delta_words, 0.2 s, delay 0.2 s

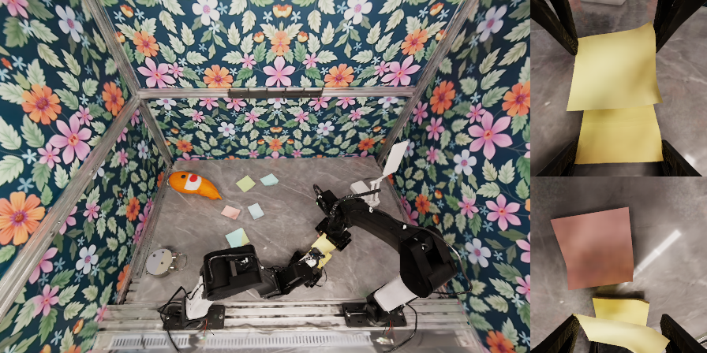R 246 829 363, 0 100 -1, 67 -1 -75, 75. L 182 880 301, 66 48 57, 65 1 -76, 75. Camera 893, -1 77 64, 100 1 0

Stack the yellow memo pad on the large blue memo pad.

R right 0 tipaway 0 close 3 L up 24 away 1 tipaway 1 close 3
